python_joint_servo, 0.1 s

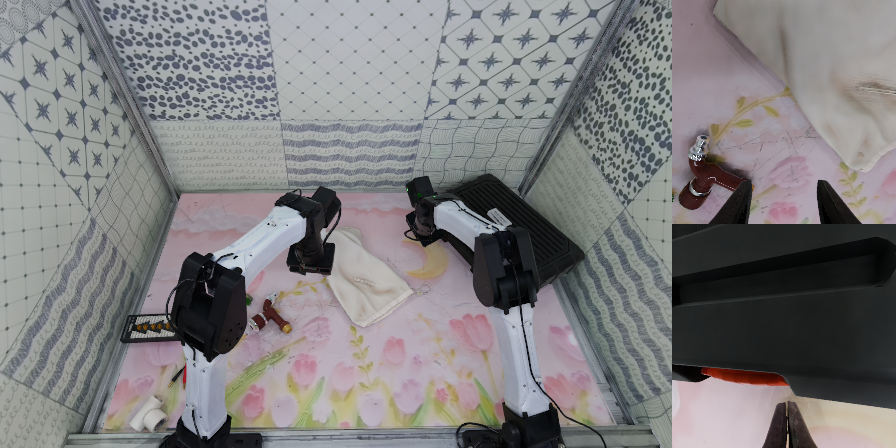R joints 13 138 112 -41 15 77, 549 -208 26, 41 -16 -90, -85 -43 -32, 0. L joints -31 115 101 -69 -1 -22, 361 100 119, 9 -6 -99, -15 -99 4, 45. Camera -126 59 883, 64 -1 -77, -2 -100 0
right.servo_j([0.229, 2.406, 1.958, -0.716, 0.268, 1.351])
right.gripper.move(0.000)
left.servo_j([-0.539, 2.011, 1.757, -1.202, -0.023, -0.382])
left.gripper.move(0.045)

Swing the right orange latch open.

right.servo_j([0.233, 2.296, 1.924, -0.784, 0.273, 1.351])
left.servo_j([-0.565, 2.077, 1.877, -1.230, -0.035, -0.200])
left.gripper.move(0.046)
